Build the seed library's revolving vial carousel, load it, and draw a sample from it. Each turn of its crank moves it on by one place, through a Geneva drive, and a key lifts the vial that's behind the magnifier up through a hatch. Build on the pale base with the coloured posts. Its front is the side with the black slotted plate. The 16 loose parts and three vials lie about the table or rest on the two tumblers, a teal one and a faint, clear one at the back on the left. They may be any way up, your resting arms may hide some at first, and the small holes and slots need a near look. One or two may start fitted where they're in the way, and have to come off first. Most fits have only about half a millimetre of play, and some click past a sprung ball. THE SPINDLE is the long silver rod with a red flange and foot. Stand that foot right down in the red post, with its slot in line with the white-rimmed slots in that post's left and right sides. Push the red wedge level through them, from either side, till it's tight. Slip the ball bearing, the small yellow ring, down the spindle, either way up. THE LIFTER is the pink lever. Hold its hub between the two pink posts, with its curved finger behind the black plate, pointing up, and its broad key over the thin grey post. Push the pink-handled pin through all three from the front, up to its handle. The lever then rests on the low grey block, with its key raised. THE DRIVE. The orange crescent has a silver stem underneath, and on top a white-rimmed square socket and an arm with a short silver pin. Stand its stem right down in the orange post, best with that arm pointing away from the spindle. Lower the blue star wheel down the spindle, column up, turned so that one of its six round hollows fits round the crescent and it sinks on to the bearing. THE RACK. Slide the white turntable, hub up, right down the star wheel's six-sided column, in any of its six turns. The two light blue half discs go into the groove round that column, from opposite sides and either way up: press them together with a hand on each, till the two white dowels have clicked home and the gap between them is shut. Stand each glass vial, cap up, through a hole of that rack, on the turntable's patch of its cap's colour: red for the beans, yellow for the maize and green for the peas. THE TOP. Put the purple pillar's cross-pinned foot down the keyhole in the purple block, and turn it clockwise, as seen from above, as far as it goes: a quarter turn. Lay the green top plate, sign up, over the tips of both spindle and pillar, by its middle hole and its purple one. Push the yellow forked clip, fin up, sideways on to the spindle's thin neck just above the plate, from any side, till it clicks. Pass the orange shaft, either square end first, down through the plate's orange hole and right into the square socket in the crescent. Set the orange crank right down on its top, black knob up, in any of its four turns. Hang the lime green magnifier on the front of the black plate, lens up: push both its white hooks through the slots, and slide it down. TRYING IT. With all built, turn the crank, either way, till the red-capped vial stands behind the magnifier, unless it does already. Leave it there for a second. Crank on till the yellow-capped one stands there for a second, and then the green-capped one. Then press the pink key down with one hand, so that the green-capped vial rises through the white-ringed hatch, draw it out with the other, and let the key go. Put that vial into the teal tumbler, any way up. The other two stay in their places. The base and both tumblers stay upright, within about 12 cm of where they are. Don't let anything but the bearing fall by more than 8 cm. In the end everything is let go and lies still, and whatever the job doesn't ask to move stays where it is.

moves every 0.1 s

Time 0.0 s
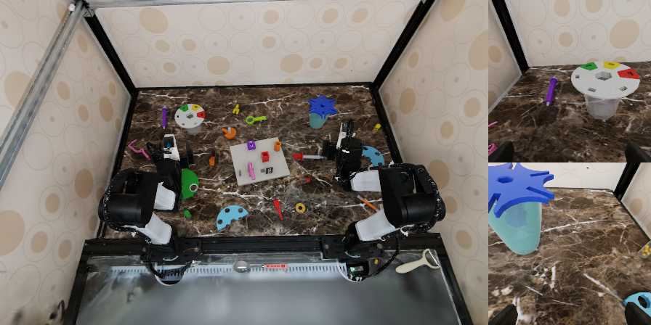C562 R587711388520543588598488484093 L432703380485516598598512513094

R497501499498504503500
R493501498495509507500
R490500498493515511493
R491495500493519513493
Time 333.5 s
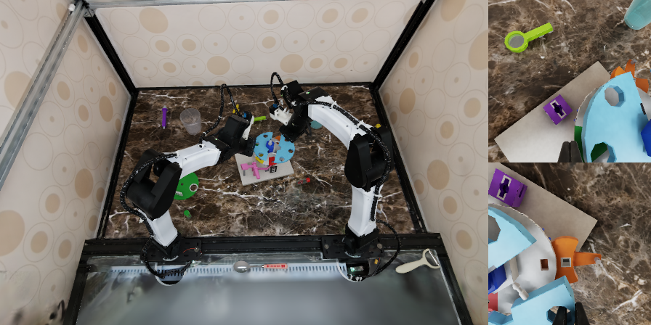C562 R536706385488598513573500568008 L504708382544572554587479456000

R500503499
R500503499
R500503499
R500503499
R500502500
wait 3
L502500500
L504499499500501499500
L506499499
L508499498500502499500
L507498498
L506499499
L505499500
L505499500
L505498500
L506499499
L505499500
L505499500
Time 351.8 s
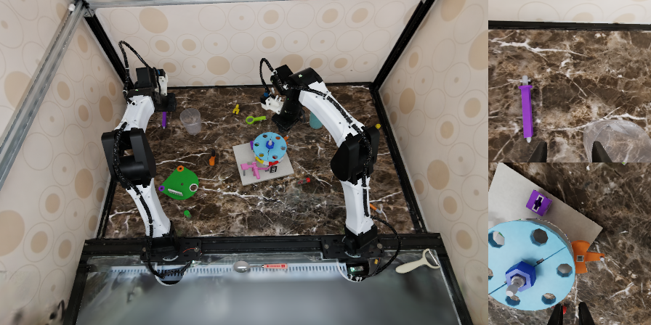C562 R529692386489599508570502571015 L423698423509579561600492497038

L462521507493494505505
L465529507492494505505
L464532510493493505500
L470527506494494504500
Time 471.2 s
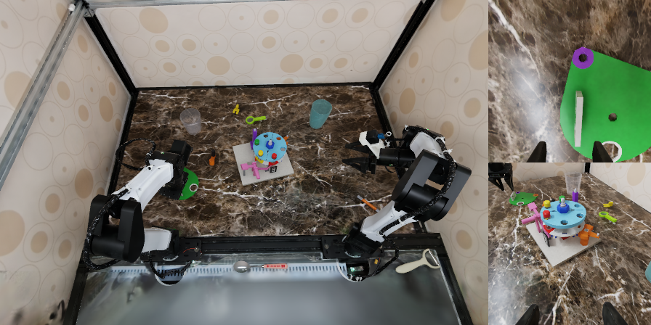C562 R579688358413537533535500593055 L434719339476597507528501596039

L497519510503501499500
L499515509
L500512510502502499500
L500510510502503499500
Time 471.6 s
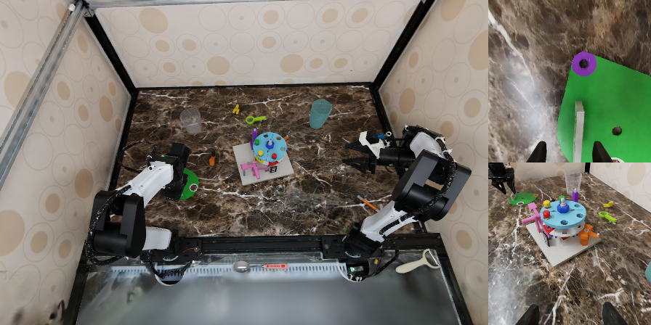C562 R579688358413537533535500593055 L433723340476597507528500596039

L500511508
L500510507
L500510506
L500510507
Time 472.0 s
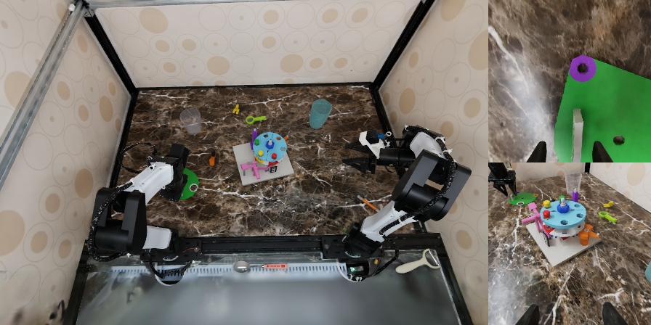C562 R579688358413537533535500593055 L432726341476597508528499596039

L500509506
L501507506
L502504506
L502503505
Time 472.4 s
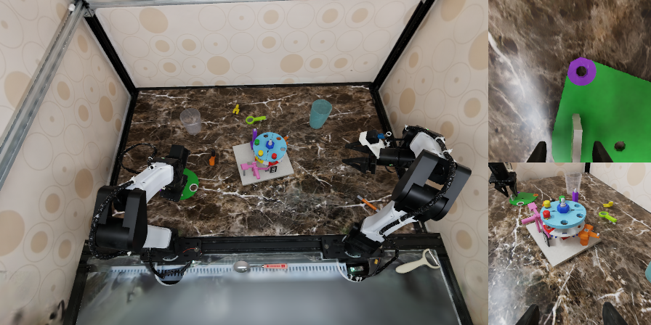C562 R579688358413537533535500593055 L431727341476597509528499596039

L502503504
L502503504
L502503503
L502502502
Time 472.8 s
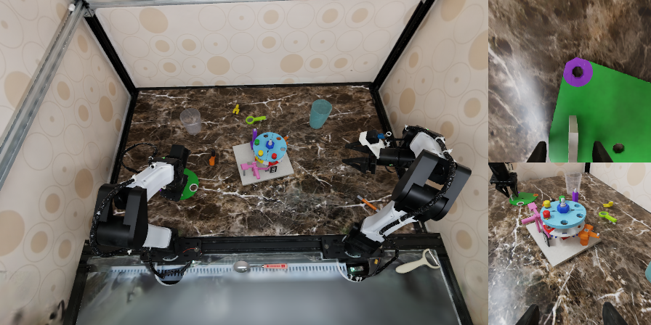C562 R579688358413537533535500593055 L432728342476597509530499596039

L502500502
L501500501
hold
L501500500500500500462
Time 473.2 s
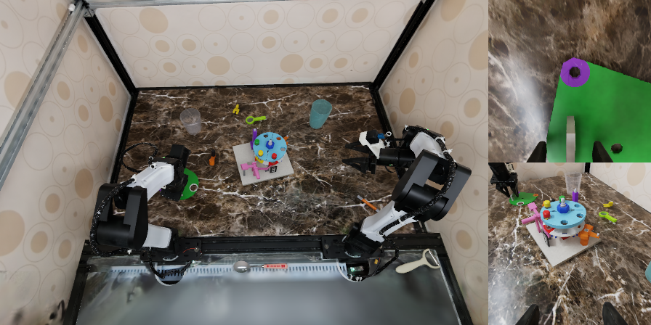C562 R579688358413537533535500593055 L432728342476597509530498595027

L501500500500500500462
L501500500500499500485
hold
L501500500500499500496
L501500500500499500495
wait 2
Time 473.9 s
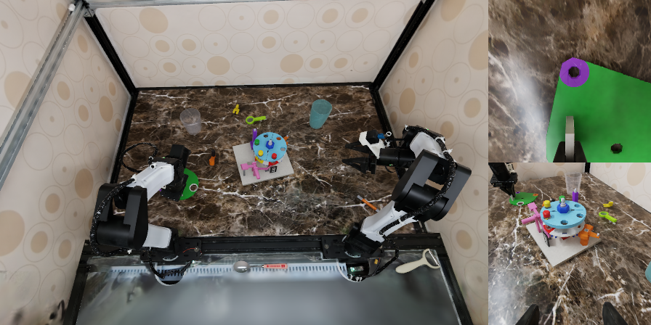C562 R579688358413537533535500593055 L432728342476597509530498595006

hold
hold
L500486500
L500473500
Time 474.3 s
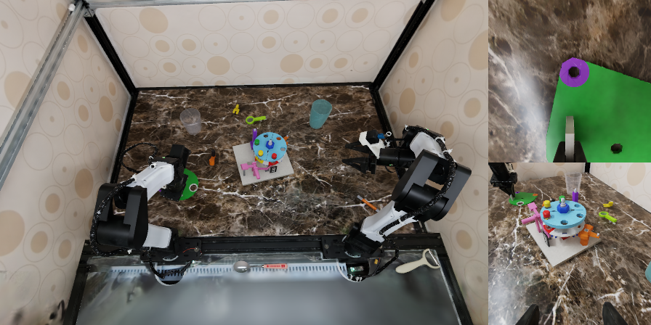C562 R579688358413537533535500593055 L432727342476597508529500596006

L502452501500502500495
L504436503502504500495
L506425501501505500495
L506423495498506500495
